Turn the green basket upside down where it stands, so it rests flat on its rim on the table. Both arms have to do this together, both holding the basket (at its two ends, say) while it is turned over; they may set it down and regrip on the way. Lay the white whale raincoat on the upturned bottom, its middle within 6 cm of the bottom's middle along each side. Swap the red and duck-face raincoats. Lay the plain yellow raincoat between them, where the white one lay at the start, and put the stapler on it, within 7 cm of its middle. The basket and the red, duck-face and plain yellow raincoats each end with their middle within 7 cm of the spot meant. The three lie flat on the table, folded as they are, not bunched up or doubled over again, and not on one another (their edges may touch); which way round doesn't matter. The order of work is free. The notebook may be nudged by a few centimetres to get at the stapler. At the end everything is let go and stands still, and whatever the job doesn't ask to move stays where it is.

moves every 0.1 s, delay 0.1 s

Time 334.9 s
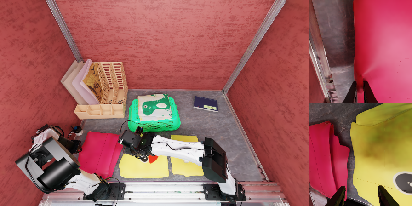C551 R464679313452585521586550492046 L394690316510599512599490495009

R416514498500495536500
R440522497499496527500
R458525497499497520500
R473523497500497515500
R480521497500497511500
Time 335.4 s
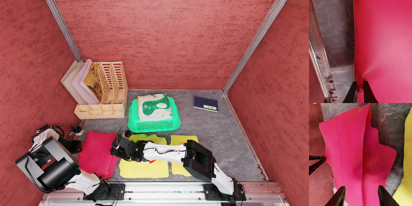C551 R446688313432571520571570494046 L394690316510599512599490495009

R483516497500497509500
R485513497500497508500
R487512496499497507500
R489511496499498506500
R490512495499498505500
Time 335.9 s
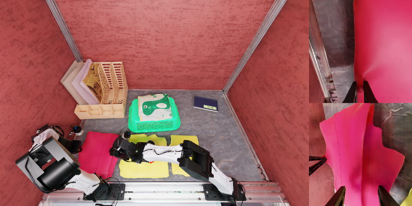C551 R444690313429568521568573495046 L394690316510599512599490495009

R491513496499498504500
R492513495499497504500
R492513495499497504500
R492511496499498504500
R493504497500498504500
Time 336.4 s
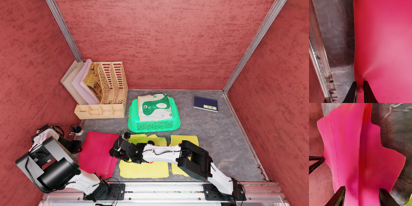C551 R444694312429568519568573495046 L394690316510599512599490495009

R493495499501499504500
R494491501501500504500
R496492501
R498495501
R499496501
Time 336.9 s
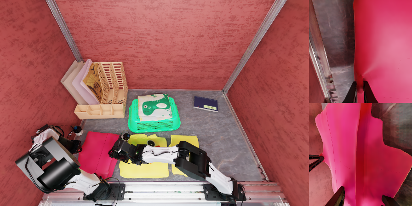C551 R442694312426565518566575495046 L394690316510599512599490495009

R500497501
R500497501
R500497500
R500497501
R500497501
R500497500
R500498500
R500498501
R500498501
R500498501
R500498501
R500498501
R500498501500500500460
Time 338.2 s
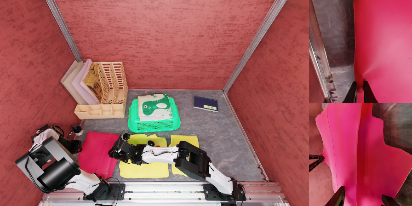C551 R442694312427565518566575495046 L394690316510599512599490495009

R500499501500500500460
R500499501500500500474
R503505500500500499492
R503504500500500499492 L502500499
R502504500500500499492 L502500499
